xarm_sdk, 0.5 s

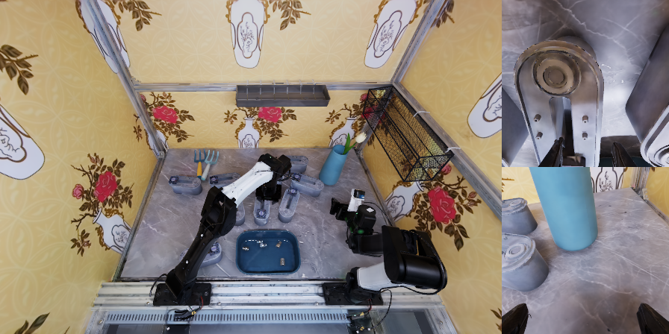R 337 -351 80, 93 -7 -36, -12 -98 -12, 92. L 338 -16 92, -1 1 -100, -14 -99 0, 40. Camera -135 48 886, 64 1 -76, 0 -100 -1
right.set_servo_cartesian([337.3, -351.1, 80.4, -161.3, -67.4, -24.5])
right.set_gripper_position(850)
left.set_servo_cartesian([338.1, -15.8, 92.0, -179.7, 0.6, -7.9])
left.set_gripper_position(375)

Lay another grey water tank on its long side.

right.set_servo_cartesian([337.4, -351.1, 80.6, -161.3, -67.4, -24.5])
left.set_servo_cartesian([340.4, -16.3, 49.9, -180.2, 0.1, -7.7])
left.set_gripper_position(377)
